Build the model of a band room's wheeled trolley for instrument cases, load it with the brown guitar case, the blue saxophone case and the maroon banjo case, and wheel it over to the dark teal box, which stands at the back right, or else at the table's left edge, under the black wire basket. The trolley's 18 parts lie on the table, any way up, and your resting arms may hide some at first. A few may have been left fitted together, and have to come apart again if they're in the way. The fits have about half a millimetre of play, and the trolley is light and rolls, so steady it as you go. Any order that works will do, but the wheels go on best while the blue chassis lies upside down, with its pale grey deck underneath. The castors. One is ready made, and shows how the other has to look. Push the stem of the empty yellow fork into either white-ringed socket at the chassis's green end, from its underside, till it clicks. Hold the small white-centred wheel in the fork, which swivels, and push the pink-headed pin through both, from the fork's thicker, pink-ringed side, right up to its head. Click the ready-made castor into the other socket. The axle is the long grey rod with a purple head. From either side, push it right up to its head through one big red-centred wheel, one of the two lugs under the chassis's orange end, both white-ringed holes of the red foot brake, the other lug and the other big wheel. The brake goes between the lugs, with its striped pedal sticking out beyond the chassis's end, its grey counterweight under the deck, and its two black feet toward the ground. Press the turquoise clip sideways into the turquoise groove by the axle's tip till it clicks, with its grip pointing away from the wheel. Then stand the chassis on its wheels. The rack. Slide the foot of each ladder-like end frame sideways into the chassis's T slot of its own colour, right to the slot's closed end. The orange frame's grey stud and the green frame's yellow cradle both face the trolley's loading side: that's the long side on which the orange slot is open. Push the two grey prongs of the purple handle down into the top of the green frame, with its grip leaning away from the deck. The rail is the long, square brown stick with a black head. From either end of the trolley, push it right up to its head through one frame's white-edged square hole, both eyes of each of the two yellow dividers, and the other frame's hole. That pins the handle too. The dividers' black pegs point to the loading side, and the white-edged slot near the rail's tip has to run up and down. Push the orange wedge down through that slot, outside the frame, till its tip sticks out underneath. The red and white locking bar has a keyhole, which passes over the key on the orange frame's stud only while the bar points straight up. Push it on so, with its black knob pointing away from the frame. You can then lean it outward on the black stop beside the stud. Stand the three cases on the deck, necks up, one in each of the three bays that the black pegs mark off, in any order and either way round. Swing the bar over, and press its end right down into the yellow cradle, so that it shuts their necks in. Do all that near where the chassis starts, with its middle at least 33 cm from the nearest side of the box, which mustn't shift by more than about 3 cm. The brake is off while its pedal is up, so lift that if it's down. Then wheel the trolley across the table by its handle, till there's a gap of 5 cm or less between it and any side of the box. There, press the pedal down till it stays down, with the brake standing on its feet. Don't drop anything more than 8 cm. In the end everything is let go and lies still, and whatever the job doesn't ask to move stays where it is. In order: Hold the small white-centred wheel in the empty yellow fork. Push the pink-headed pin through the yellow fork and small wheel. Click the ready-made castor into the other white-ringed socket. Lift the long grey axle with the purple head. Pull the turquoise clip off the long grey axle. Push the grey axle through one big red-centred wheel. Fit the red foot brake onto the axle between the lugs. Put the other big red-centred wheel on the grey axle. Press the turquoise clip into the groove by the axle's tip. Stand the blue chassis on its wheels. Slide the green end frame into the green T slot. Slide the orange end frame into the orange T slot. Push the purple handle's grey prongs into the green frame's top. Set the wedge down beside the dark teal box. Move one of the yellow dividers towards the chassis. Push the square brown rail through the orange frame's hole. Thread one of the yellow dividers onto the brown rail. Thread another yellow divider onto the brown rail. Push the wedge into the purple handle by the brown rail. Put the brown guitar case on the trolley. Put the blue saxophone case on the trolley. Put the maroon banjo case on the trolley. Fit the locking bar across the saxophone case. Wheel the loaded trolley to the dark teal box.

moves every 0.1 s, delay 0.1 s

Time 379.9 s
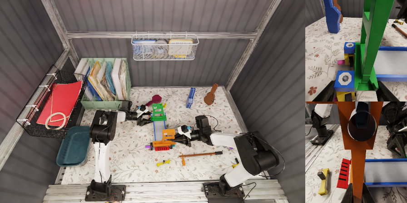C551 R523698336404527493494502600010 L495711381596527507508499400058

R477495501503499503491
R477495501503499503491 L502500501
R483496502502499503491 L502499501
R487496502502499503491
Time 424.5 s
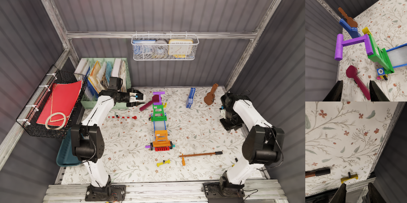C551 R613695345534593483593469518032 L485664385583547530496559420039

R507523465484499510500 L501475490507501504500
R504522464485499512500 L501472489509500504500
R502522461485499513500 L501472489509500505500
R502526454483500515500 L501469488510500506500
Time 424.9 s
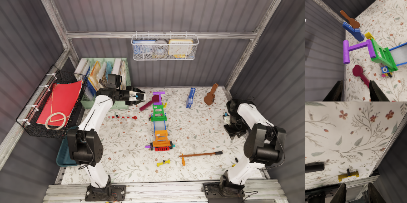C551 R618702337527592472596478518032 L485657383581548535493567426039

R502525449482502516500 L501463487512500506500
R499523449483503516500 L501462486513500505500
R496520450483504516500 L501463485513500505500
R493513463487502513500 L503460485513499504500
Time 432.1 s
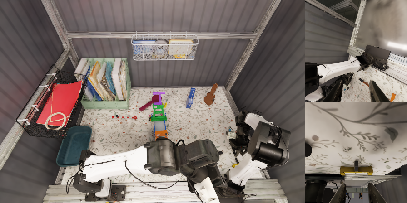C551 R619712318508587451599500515032 L550636267574562472432568472039

L501504499
hold
hold
L500498499
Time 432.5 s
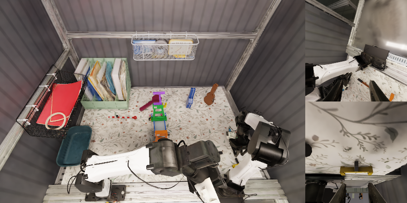C551 R619712318508587451599500515032 L551638267573563472431567472039

L500497499
L500497499
L500498499
L500497499
L500498499
L500498499
L500498499
L497511492502503504500
L495524484504506509500
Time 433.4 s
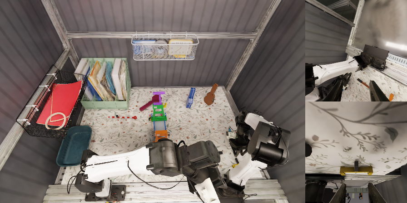C551 R619712318508587451599500515032 L551638266573563472431567472039

L494532481505508511500
L491544483507509515500
L488551488508509518500
L486549491509509517500
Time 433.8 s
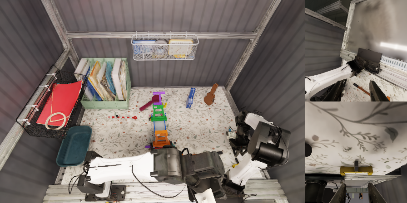C551 R619712318508587451599500515032 L549645260565569468424562479039

L483549492510510518500
L480550493511510518500
L480544495510509517500
L480548501511509518500
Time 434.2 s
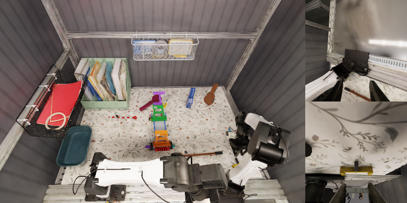C551 R619712318508587451599500515032 L545658255549581467413549492039

L482549506513508518500
L487551517514506517500
L491550524515504516500
L495545534515501513500
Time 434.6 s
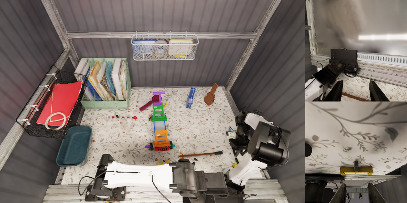C551 R619712318508587451599500515032 L543669256537588471408539500039

L498540541515498512500
L497528535511498509500
L497526535511498508500
L497525535511498508500
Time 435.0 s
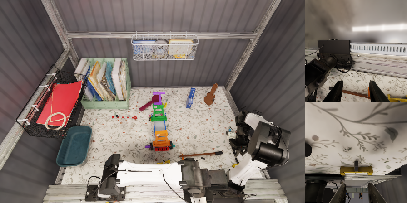C551 R619712318508587451599500515032 L544680265530594482405531501039

L497528539512498509500
L497533543512497511500
L496533545513498511500
L494531545513498511500
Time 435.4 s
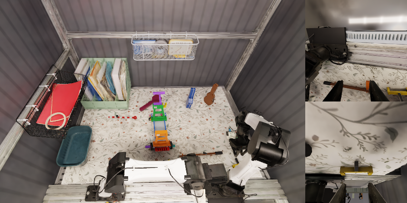C551 R619712318508587451599500515032 L545686274525596490403525500039

L493529546513498511500
L492529547513498511500
L491524538511499510500
L489523538510500510500
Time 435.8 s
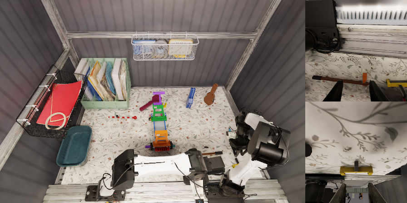C551 R619712318508587451599500515032 L545695287517599501402517497039

L487524539510500511500
L486525538509500512500
L485528537506500513500
L486526532504501512500
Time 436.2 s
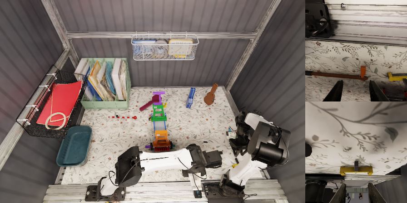C551 R619712318508587451599500515032 L544701295512599507401513496039

L487521528502502511500
L489515524502502509500
L491511520500502507500
L491509516498501507500
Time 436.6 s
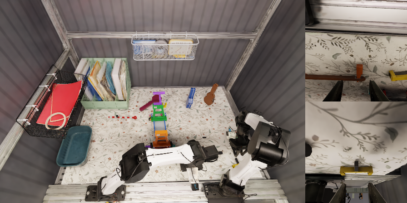C551 R619712318508587451599500515032 L543708303506600508400506495039

L492508514497501506500
L492509511496501506500
L490509508495501507500
L491509507495501507500
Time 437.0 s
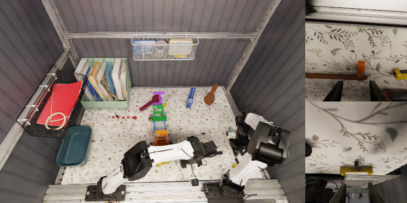C551 R619712318508587451599500515032 L544709307505600506400506493039

L490509507495501507500
L489508505495501507500
L488506503496502507500
L488504501497502506500
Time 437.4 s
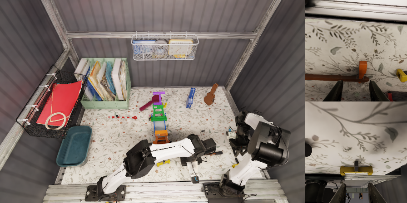C551 R619712318508587451599500515032 L544711309505600504400505492039

L488503500498502506500
L487502500498502506500
L487502501498502506500
L489502501498502506500
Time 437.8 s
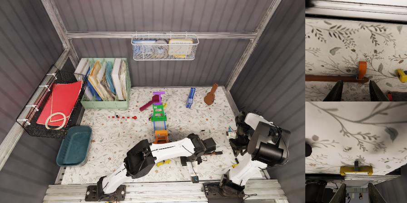C551 R619712318508587451599500515032 L543711309503600502400503493039

L492502501499501504500
L495502500
L497501499
L498501499
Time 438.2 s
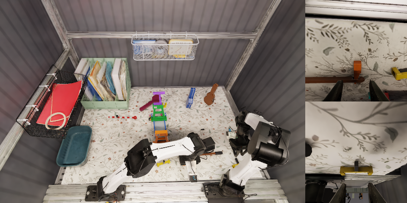C551 R619712318508587451599500515032 L542712309500600501400500494039

hold
hold
hold
R502507500502500500500 L502507501500499499500
R504514501504499499500 L505513503500498498500
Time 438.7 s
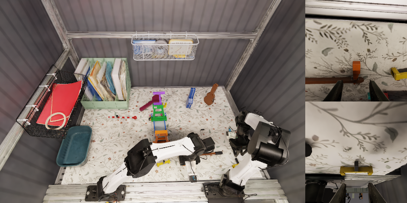C551 R619712318508587451599500515032 L541712309499600501400499494039

R504518497503499499500 L506518503500498498500
R504517496503499499500 L507520504501498498500
R505515497 L505520503
R506511498 L505516503
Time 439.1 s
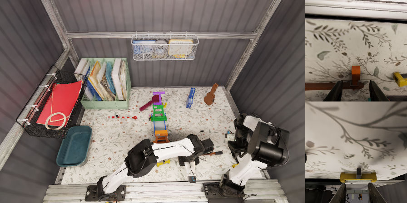C551 R619717315508587452599500515032 L541717309499600501400499494039

R506508499502500500500 L504513503
R505507498 L504511503500498498500
R504507495500500500500 L502512503
R502507494 L502511503500498500500
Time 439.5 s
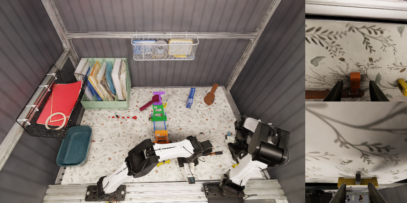C551 R619719314507588452599500515032 L541720309499600501400499494039

R502507494499499500500 L501512502
R503506496 L502510501
R504504497 L502508501
R504503499 L503505502
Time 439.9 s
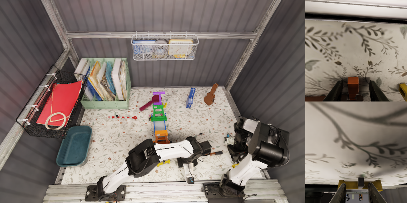C551 R619720312507587452599500515032 L540722309498600501400498494039

R504502500 L504504502
R503502499 L503504502
R503502499 L503504502
R502501499 L503504502
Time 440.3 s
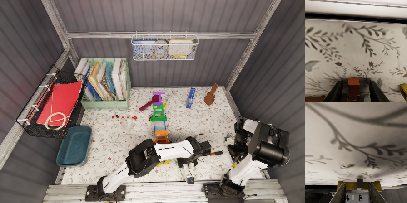C551 R619721312507587452599500515032 L540722309498600501400498493039

L501503501
hold
hold
hold
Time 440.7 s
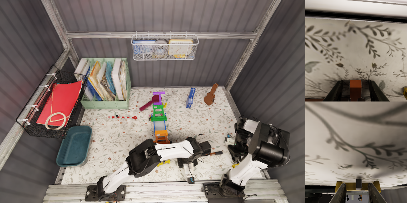C551 R620721312508587452599500516032 L541723309499600501400499492039

hold
R500501500500501500468 L500499500499500500461
R500501500500501500468 L500499500499500500461
R500501500500501500488 L500499500499500500485
